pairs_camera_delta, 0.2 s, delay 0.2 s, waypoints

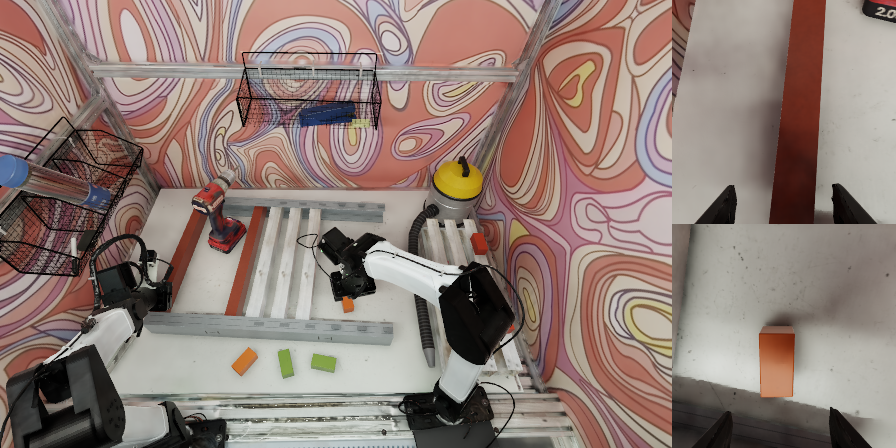R 37 182 867, -5 49 87, 98 -16 15, 58. L -476 174 868, -19 -4 98, 98 4 19, 57. Camera 872, 1 -63 -77

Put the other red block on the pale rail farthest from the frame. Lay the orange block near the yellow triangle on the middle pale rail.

R: position x=-10 y=+11 z=+29 rotation rx=-0.2 ry=+0.0 rz=-0.1 grip=-1 | L: position x=+0 y=+0 z=+1 rotation rx=-0.3 ry=-0.5 rz=+0.0 grip=+1
